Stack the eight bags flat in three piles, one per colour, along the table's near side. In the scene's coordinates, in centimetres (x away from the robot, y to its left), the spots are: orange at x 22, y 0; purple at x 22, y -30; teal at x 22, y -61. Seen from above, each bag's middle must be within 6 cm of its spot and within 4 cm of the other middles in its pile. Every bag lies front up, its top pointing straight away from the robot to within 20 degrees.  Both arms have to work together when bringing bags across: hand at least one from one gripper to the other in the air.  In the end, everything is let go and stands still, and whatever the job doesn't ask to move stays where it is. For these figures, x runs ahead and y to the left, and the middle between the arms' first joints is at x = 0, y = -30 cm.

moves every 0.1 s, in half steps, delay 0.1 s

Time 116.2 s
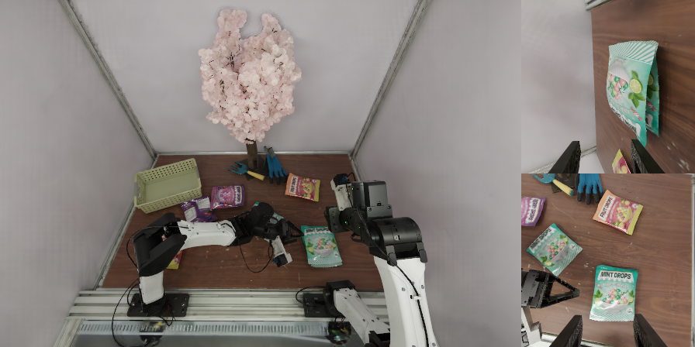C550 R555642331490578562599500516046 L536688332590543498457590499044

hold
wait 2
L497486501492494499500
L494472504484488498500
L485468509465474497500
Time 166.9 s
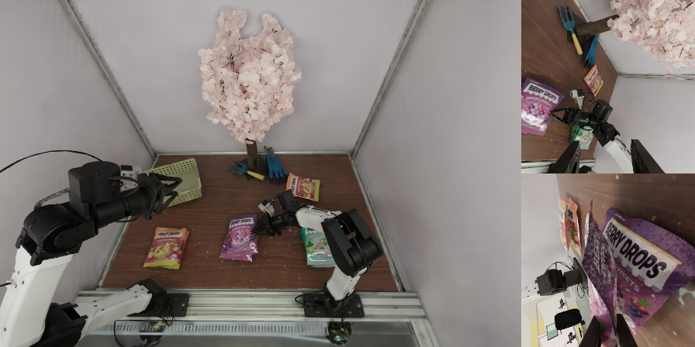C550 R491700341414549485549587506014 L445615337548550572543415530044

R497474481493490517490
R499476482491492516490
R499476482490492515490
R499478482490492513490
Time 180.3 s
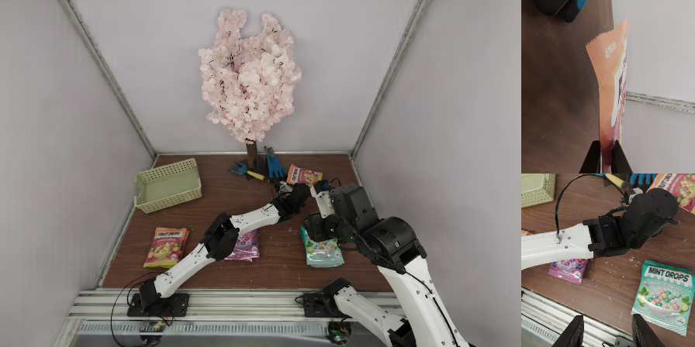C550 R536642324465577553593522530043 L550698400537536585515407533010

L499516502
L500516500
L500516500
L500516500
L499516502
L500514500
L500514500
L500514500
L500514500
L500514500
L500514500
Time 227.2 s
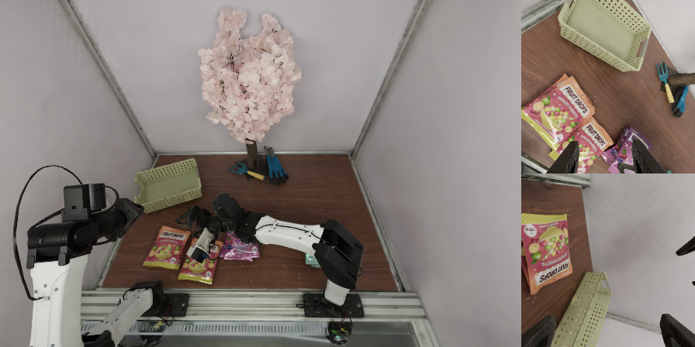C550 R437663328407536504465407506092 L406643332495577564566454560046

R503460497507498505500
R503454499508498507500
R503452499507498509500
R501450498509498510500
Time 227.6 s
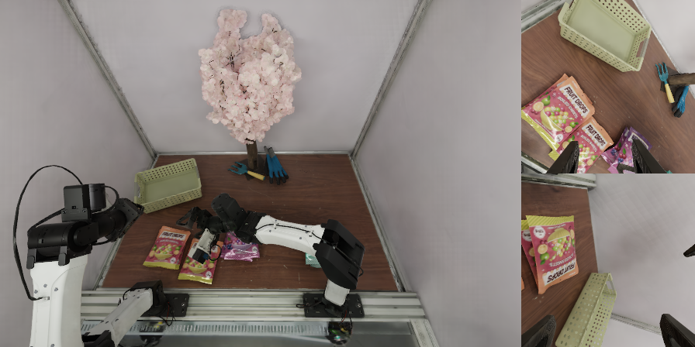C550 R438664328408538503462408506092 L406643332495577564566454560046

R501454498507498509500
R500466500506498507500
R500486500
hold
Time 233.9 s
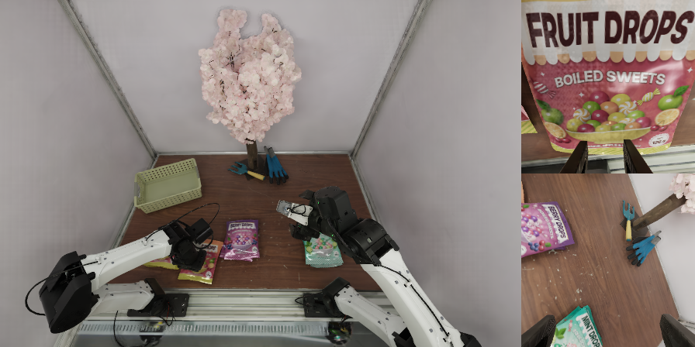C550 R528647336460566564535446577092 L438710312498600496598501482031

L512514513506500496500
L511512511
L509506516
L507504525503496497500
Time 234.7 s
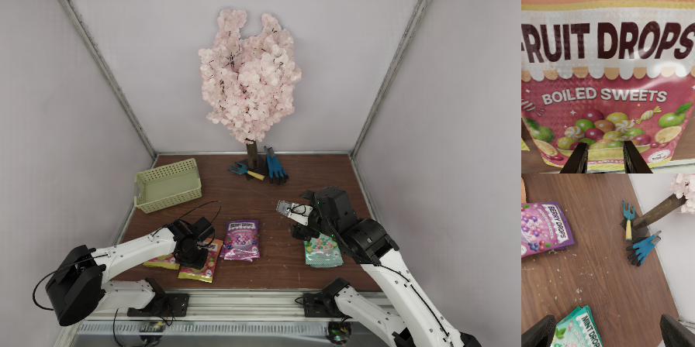C550 R528647336460566564535446577092 L439713315499600495599500485031

L513496581510490496500
L513496585510492496500
L514498588512494496500
L513498591512494496500
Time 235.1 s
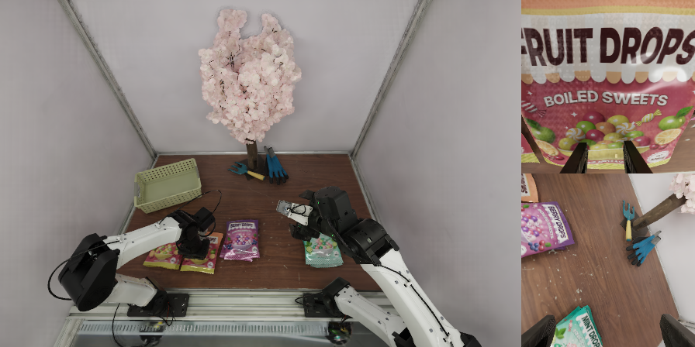C550 R528647336460566564535446577092 L439713323498600493599501490031

L512498593512496496500
L510498592512498496500
L510498592512502496500
L511500591512502496500
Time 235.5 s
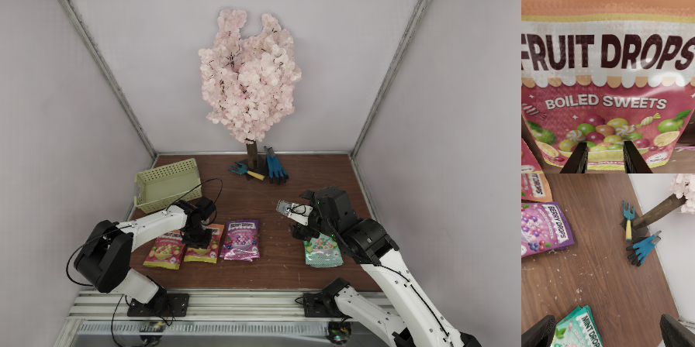C550 R528647336460566564535446577092 L440713333499600493600500493031

L511500591512502496500
L511500591512502498500
L511500591512502498500
L510500588509502499500
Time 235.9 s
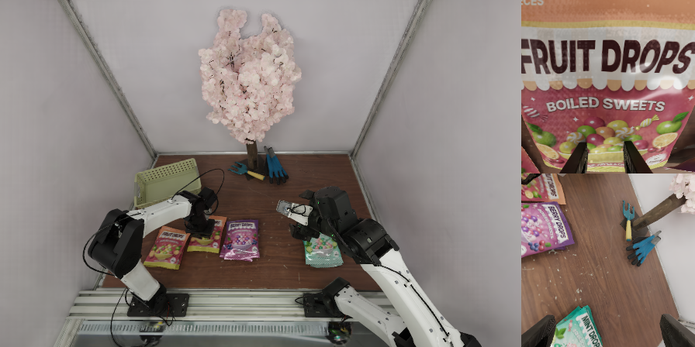C550 R528647336460566564535446577092 L441713344500600494600499492031

L507502585509500499500
L506502582509500499500
L505502573506500500500
L504502566506500500500
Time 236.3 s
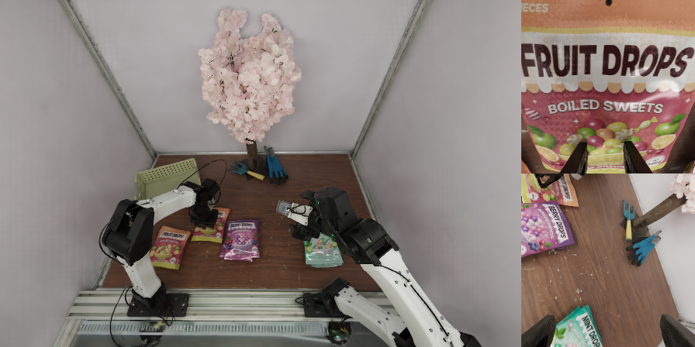C550 R528647336460566564535446577092 L443713355501600496600498492031

L502504555
L499504545
L497504533
L497504529
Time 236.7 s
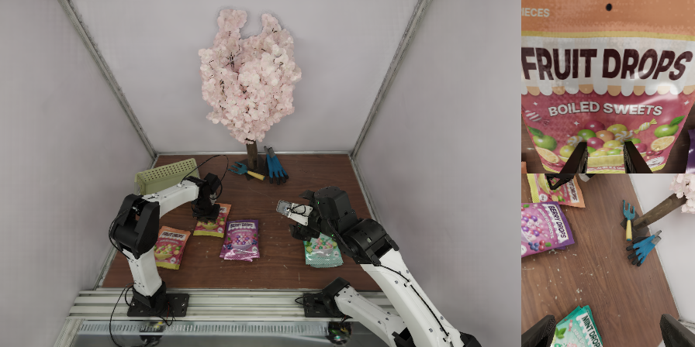C550 R528647336460566564535446577092 L444713360501600496600498491031

L497494525
L497486523
L497464523
L496442520
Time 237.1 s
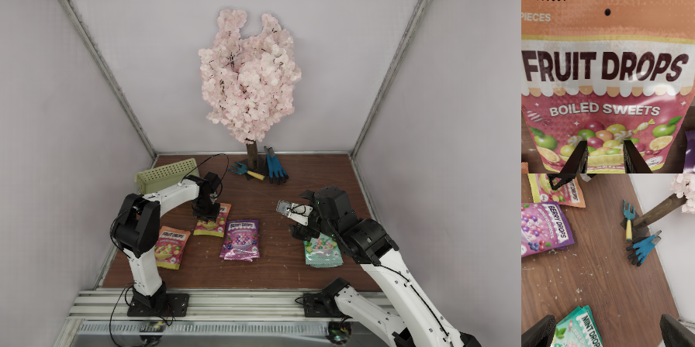C550 R528647336460566564535446577092 L445712361502600497600498491031

L493420517
L491406511
L489406506
L488410502
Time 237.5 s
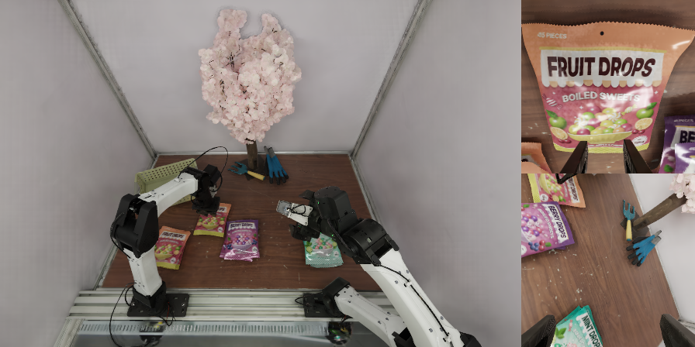C550 R528647336460566564535446577092 L446703364502600497600498491031

L488434497
L486456497
L488472497
L490476504
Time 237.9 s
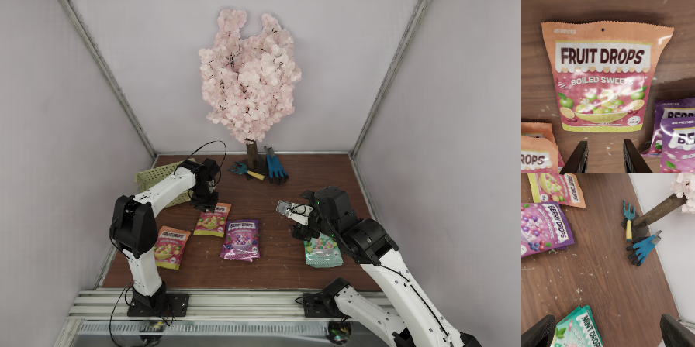C550 R528647336460566564535446577092 L445696363501600496600499491031

L492476510506498500500
L494478510509498499500
L496478511509498499500
L496484509507500499500
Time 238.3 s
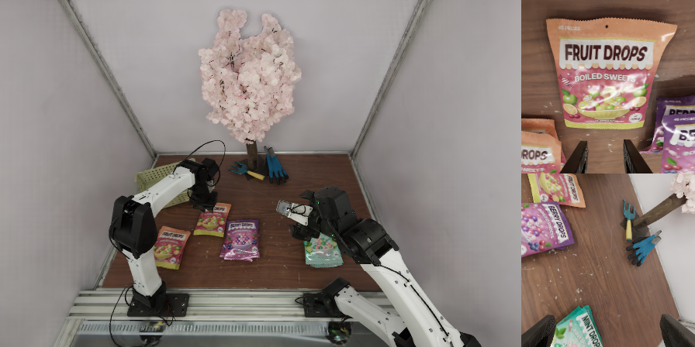C550 R528647336460566564535446577092 L444694363501600496600499492031

L500492506
L500500504
hold
hold
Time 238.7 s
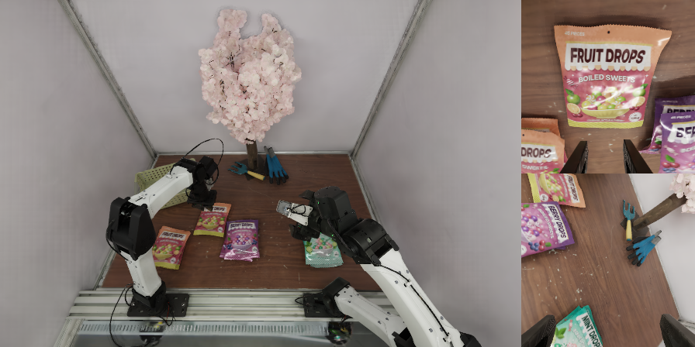C550 R528647336460566564535446577092 L444693364501600498600499492031

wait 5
L499506465500502500511
L496508429500504500511
L494518392499506502507
L498520381500506500500
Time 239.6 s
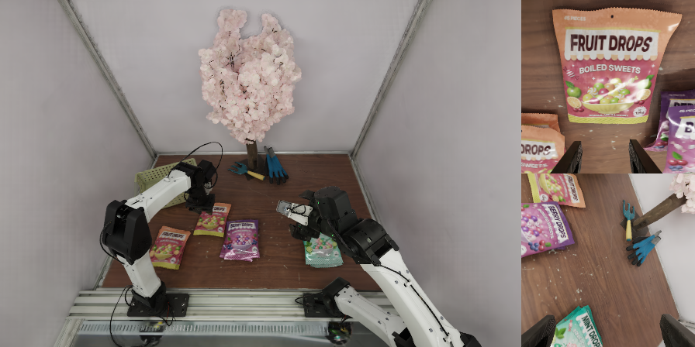C550 R528647336460566564535446577092 L442694358501600498600499491041

L502542398503504499500
L502562419
L505580457
L508586486
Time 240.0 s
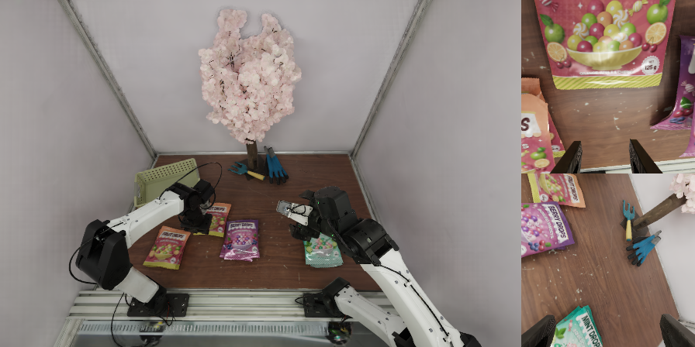C550 R528647336460566564535446577092 L441700340500600497599500486041

L510580506
L511576511
L507564514
L507554516
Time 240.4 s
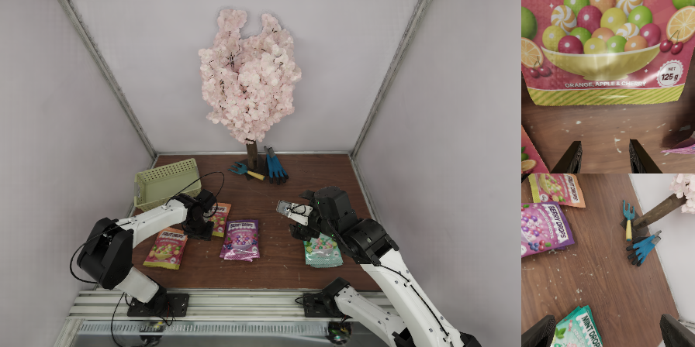C550 R528647336460566564535446577092 L442710340501600499599499487041

L506540517
L503534519
L500526522497502503500
L500520528
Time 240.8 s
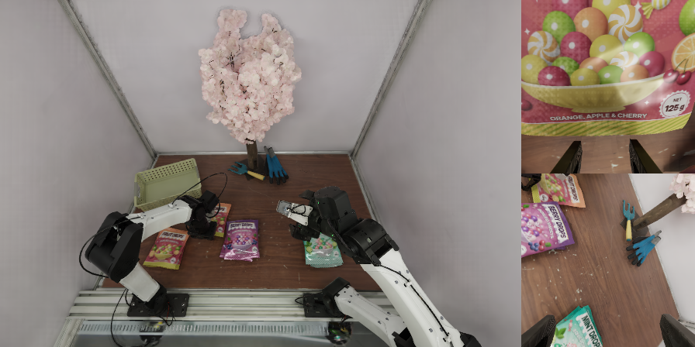C550 R528647336460566564535446577092 L443715343501600500599499487041

L496512537497512501500
L492510540497522501500
L487510542497530501500
L485512537497538503500
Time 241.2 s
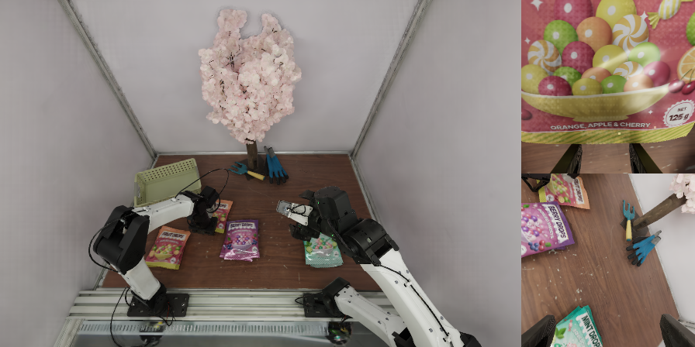C550 R528647336460566564535446577092 L443716349502600500598498482041

L487512527495536502500
L490512520495532502500
L493512508495522502500
L496514500495514502500
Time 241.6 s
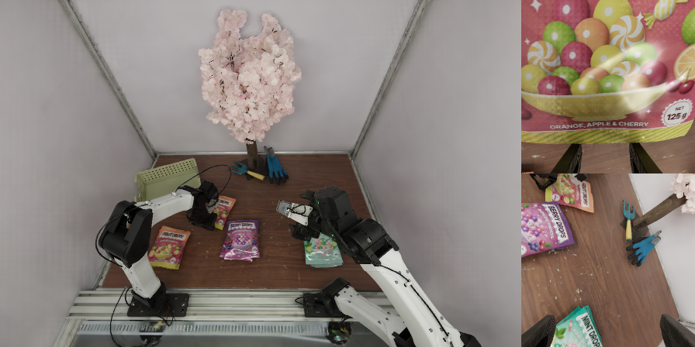C550 R528647336460566564535446577092 L441716355502600501595498467041

L494508487495508502500
L491502479495504502500
L488478471493502501500
L484454464495502502500
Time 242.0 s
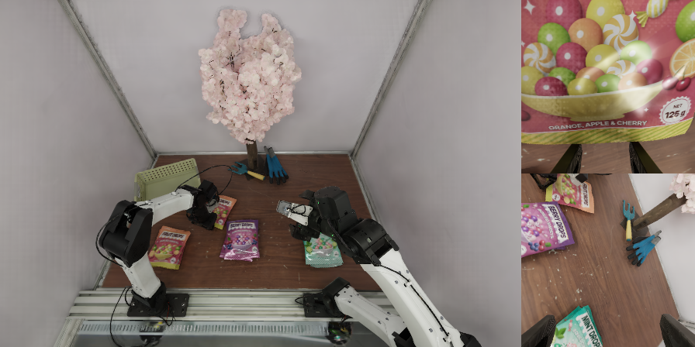C550 R528647336460566564535446577092 L441715355502600501593499463041

L484424464495500502500
L487406469
L491396479495500502500
L491396479492500503500
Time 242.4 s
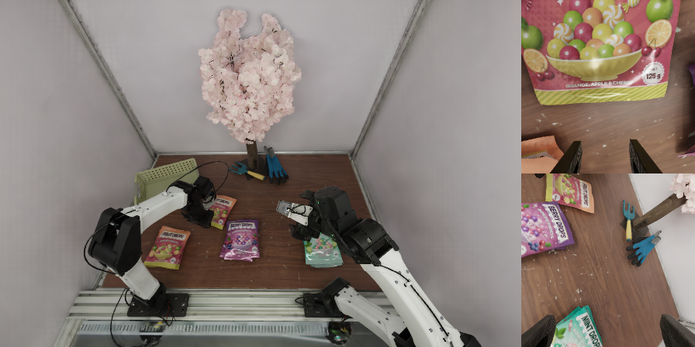C550 R528647336460566564535446577092 L440703353503600503593499463041

L489432474488500504500
L487468469487500506500
L487498469487500506500
L490504477490500504500
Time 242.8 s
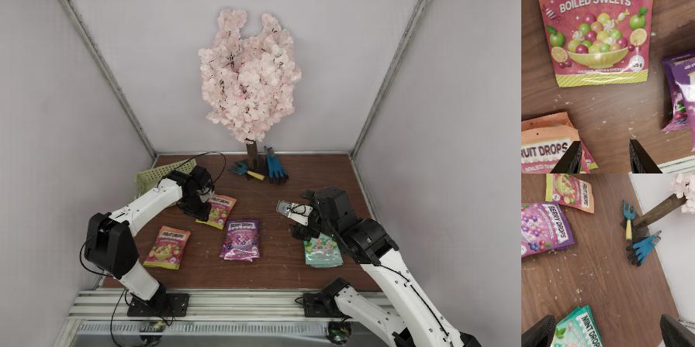C550 R528647336460566564535446577092 L440692353502600502593499463041

L493502484493500501500
L494502487495500502500
L496502490
L497502492
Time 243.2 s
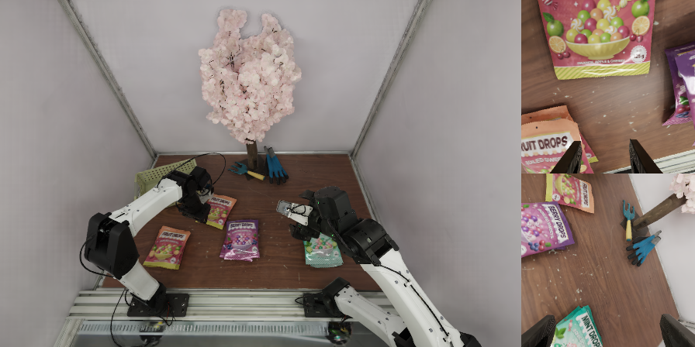C550 R528647336460566564535446577092 L439692351501600500593499462041

L498502495
L500502496
L499502497
hold
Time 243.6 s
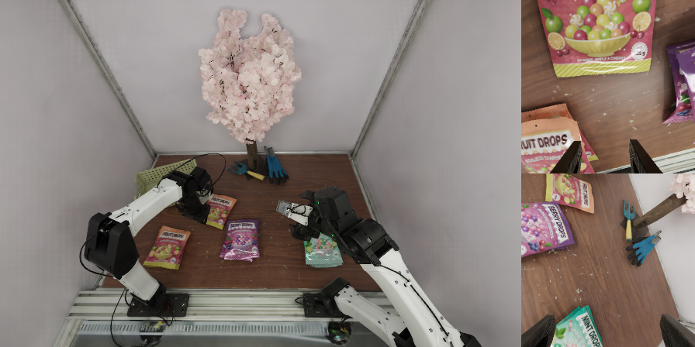C550 R528647336460566564535446577092 L439692351501600499593499462041

hold
hold
hold
R488490508493504506460 L497480501
R477482514486506514460 L492458503500498500500
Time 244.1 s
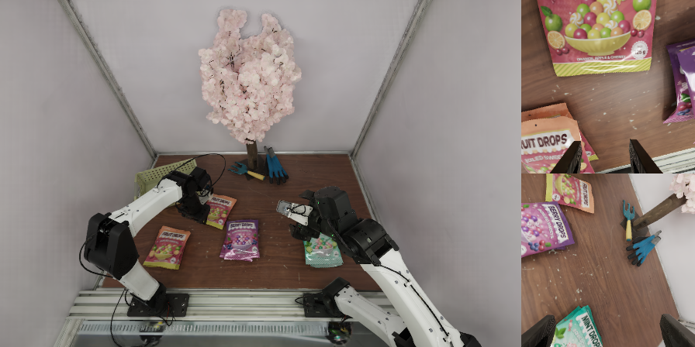C550 R528647336460566564535446577083 L439692350501600498593499462041

R453502531471516529471 L472428506503492499500
R432532541457526543492 L452406511507486499500
R413572549442536554500 L421400505513478501500
R400590555433542564500 L400400496514472502500
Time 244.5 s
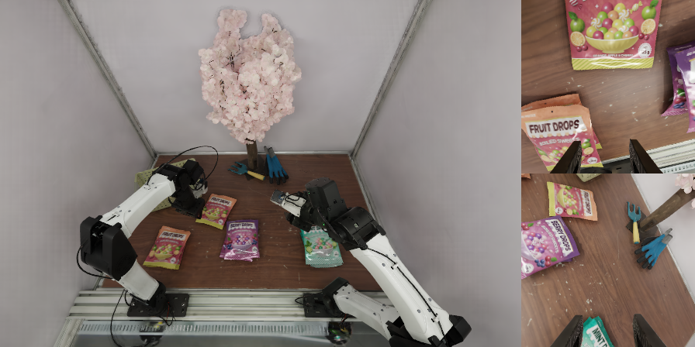C550 R521650341457570557546462581045 L434683353501600501595499468041

R390592559429548569500 L391402493523464503500
R382580563429550570500 L392400495530460501500
R374566572428552572500 L405406501535462499500
R370560577426552572500 L416410509536464497500
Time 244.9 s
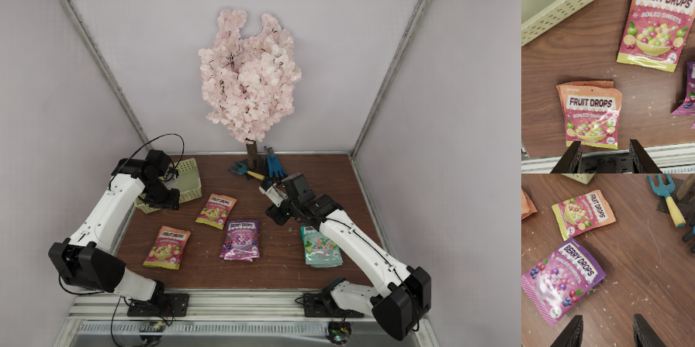C550 R506668351449575541568507573045 L416667352500599515599502490041

R367550580424550571500 L436428513530472495500
R366538582424548571500 L451444519526480493500
R366518582425544573500 L476468516517490494500
R369512579424540575500 L495480517510498496500
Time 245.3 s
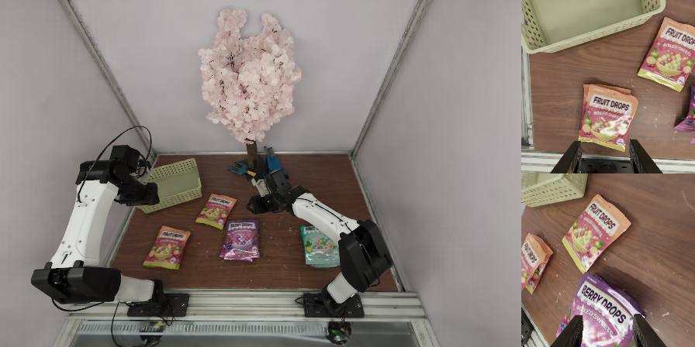C550 R488683363436572526575552541045 L404657351497596528600501507041

R387518567427532570500 L507484520510502496500
R403526558429524564500 L507486520508504497500
R430528539446516549500 L507488520508504497500
R453528531462510536500 L507488520508504497500
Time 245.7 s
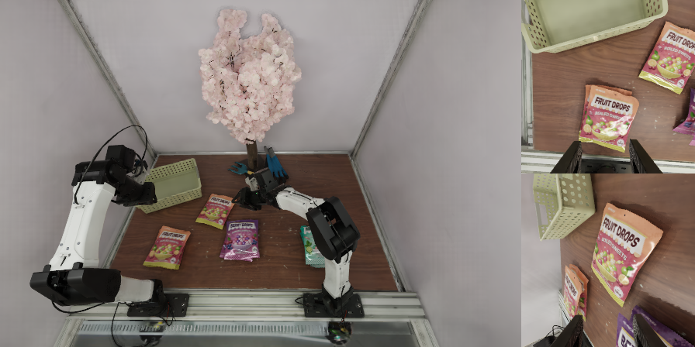C550 R472693372420558514559580504045 L403656351497596529600501509041

R475506520480506524500 L506492517505502498500
R485494516491504516500 L503498514
R493490512496502509500 L502502512
R496496509498502506500 L501504509
